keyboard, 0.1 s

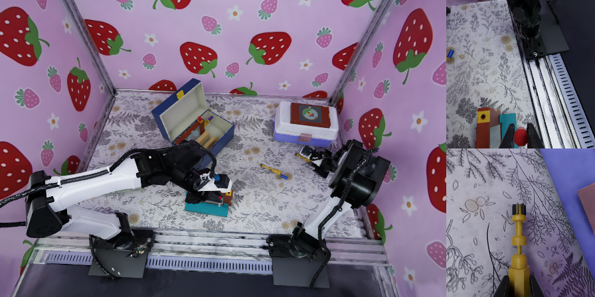R 386 884 526, -31 76 57, 51 -38 77, 18. L -7 695 285, 72 68 -18, -25 1 -97, 11. Camera 911, 1 83 56, 100 -1 0

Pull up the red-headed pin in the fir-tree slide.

R> x18 L> x11
